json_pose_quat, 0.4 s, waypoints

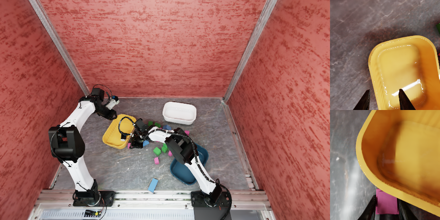R 305 157 21, -7 66 -75, 100 10 0, 31. L 449 276 145, 33 -19 -92, -48 -88 1, 41. Camera -114 -64 906, 63 0 -78, 0 -100 0
{"right": {"position": [0.305, 0.157, 0.021], "rotation": [0.265, -0.628, -0.692, -0.238], "gripper": 0.031}, "left": {"position": [0.449, 0.276, 0.145], "rotation": [0.055, 0.951, -0.242, 0.186], "gripper": 0.041}}

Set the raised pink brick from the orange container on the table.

{"right": {"position": [0.258, 0.118, 0.075], "rotation": [0.261, -0.639, -0.682, -0.242], "gripper": 0.000}, "left": {"rotation": [0.055, 0.950, -0.242, 0.187], "gripper": 0.040}}
